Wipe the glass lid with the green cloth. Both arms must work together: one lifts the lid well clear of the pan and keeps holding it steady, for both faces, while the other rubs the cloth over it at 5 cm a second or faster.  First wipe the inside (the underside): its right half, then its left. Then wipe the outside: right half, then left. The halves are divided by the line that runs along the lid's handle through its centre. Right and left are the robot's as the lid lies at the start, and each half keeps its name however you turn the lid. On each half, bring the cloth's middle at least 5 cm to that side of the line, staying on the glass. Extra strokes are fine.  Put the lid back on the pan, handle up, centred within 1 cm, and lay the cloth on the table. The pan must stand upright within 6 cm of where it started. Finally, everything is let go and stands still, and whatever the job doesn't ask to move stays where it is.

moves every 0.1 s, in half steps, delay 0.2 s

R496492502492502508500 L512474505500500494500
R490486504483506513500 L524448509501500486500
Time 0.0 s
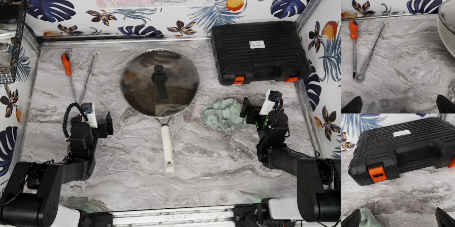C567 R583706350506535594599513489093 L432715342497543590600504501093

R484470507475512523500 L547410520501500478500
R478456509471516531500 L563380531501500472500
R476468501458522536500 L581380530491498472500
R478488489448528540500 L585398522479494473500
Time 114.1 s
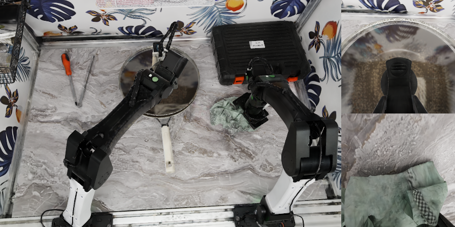C567 R573719337501600500552500415080 L493687366492575565599501512031

R500526510
R500524510500500500514 L498508500
R500522510498500500513 L498516500
R500518510500500500512 L498524500
R502504502 L498528500
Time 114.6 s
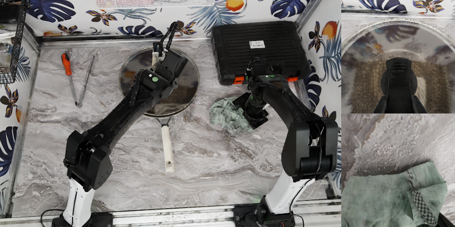C567 R573720338500600501552500415086 L493687366492575565599501512031

R502490500 L500526502
R502486498 L502522502
R502474500 L502514504
R502462500 L502518504
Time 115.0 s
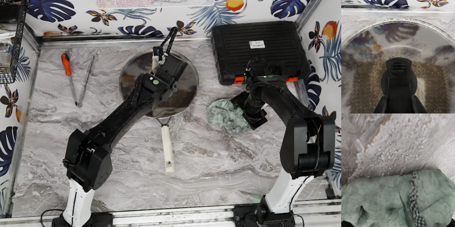C567 R572722339500600501552500414092 L492692366491576565599502512031

R502450500 L500518502
R502444498 L500514500
R502452494 L500512500
R502462490 L500512498
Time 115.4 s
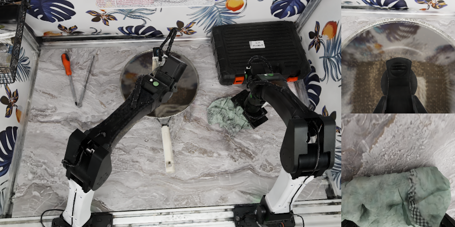C567 R572719340500600501552501414092 L492692366492575566599500512031

R503466488 L500512498
R502468490 L500512498
R502468492 L500512498
R502468494 L500512500
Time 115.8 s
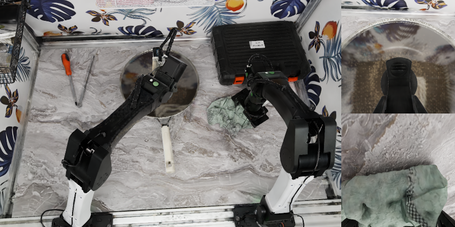C567 R572718340500600500552500414092 L492692366492575566599500512031

R502470496 L500512500
R502476496 L500512500
R502488498 L500512500
L500512498
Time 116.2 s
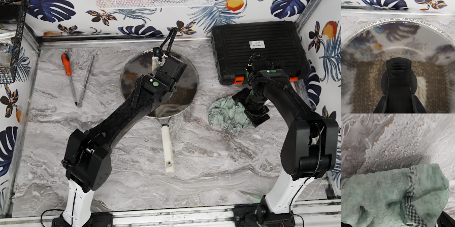C567 R572715339500600500552500414092 L492692366492575566599500512031

L500512500
R500504502 L500512500
R500504502 L500510500
R500504502 L500510498
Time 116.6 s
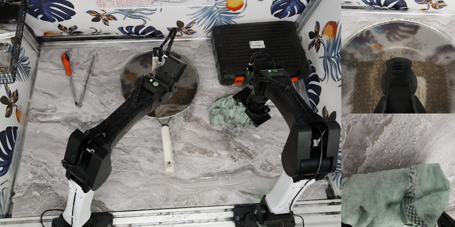C567 R573713339500600500552500415092 L492692366492575566599500512031

R502504502 L500510498
R502504502 L500510498
L500510500
L500510500
L500510498
L500510498
L500508498
L500508498
L500508498
L500508498
L500508498
R494504496496500506500 L500508498496500502540
R486504491492500510500 L500508500496500502540
R479504485487500517500 L501494486496500502540
R469504481485498523500 L500492460486504505512
R465504476483498525500 L499478440484504505507
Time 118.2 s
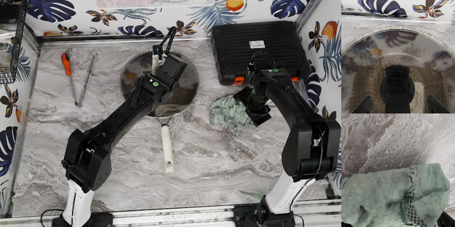C567 R572714339499600500552501414092 L493690369492571570599498513071

R463502474483498527500 L501460424484504505500
R467502476483500523500 L502450420484504505500
R473502479485500519500 L498454420482504505500
R479500483489500516500 L491478432480502507500
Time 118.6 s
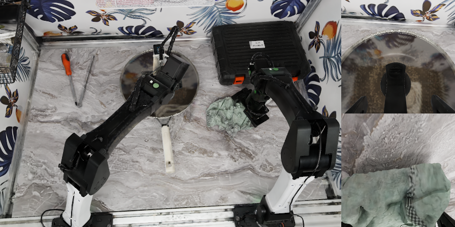C567 R570714338490599495552501415092 L494684365493569572599497513080

R485500485491500512500 L487500439475502511500
R487500487492500508500 L486520451475502511500
R489500487494500506500 L486528457475504511500
R488500489494500506500 L488532461477504511500
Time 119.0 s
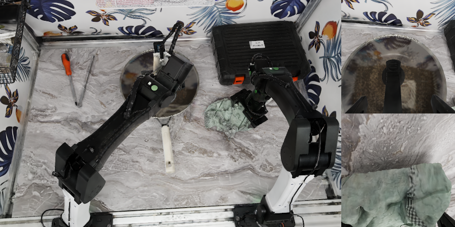C567 R568714337486599492552501415092 L495674360494568573599495513080

R490500490494500506500 L490532463477504511500
R492500492 L490530463477504511500
R496500496 L490530463478504509500
L491526468480504509500
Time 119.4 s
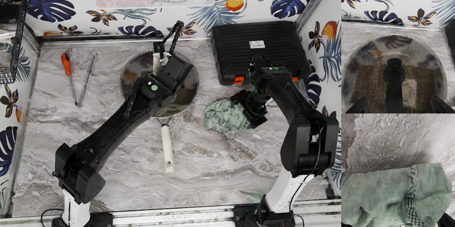C567 R567714336484598490552500415092 L495674359493569572599496513080

L493524474484504507500
L495518480486504505500
L497516486490502504500
L498512490492502502500
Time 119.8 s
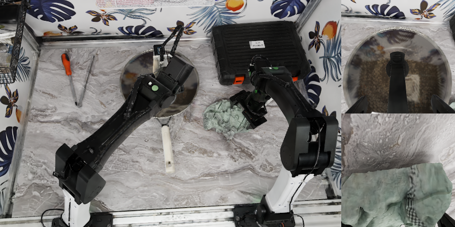C567 R567714335483598489552500415092 L494676356491572568599500513080

L498508496
L500504500
hold
hold
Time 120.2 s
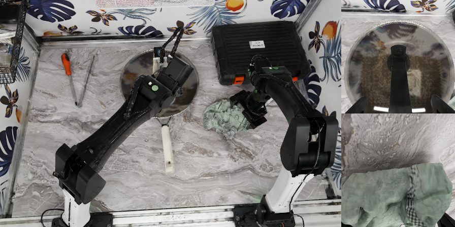C567 R567714335483598489552500415092 L494677354492575565599501511080

L500502504
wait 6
R498508500496502494500
R498514500492506490500
R496520498485510481500
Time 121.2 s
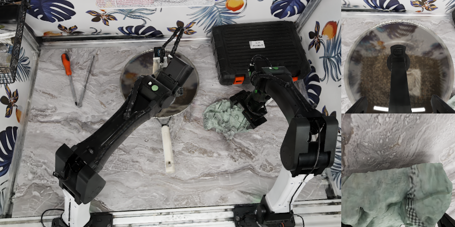C567 R567714335483598489552500415092 L494677354492575565599501511080

R494520494479514475500
R492516492475516469500
R493512488471520467500
R497504484470520465500
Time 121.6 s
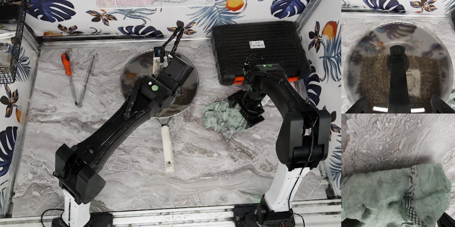C567 R566717337489598484549491413092 L494677355492575566599501511080

R499502480470522463500
R503500478470520463500
R505500476472520465500
R507502476475516469500
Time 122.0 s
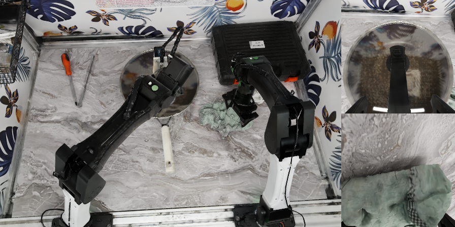C567 R563717339500596473540475412092 L494677355492575566599501511080

R507502476477514473500
R509504476481510479500
R511506474485508483500
R511508474489506485500
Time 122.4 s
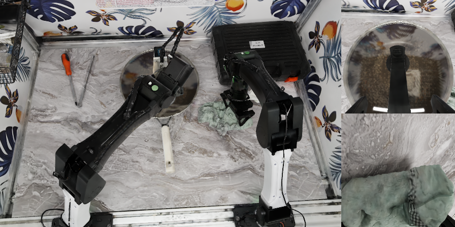C567 R562716339507593465532465412092 L494677355492575566599501511080

R511508476489504487500
R513508477489502487500
R511508476488500489500
R511508478488500491500
